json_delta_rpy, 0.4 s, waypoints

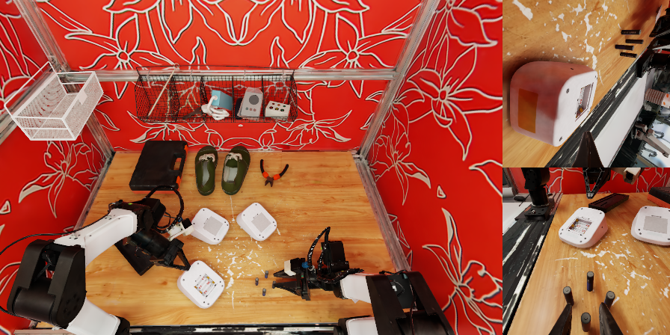R 162 -127 66, 6 95 -30, 100 -6 0, 24. L 191 145 99, -27 -66 -70, -26 -65 71, 0. Camera -110 -45 873, 67 0 -75, 0 -100 0

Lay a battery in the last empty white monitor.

{"right": {"position": {"x": 1.3, "y": 0.0, "z": -30.5}, "rotation": {"roll": -0.2, "pitch": -0.4, "yaw": 0.2}}, "left": {"position": {"x": 0.7, "y": -0.2, "z": 0.5}, "rotation": {"roll": 0.0, "pitch": 0.0, "yaw": 0.2}}}
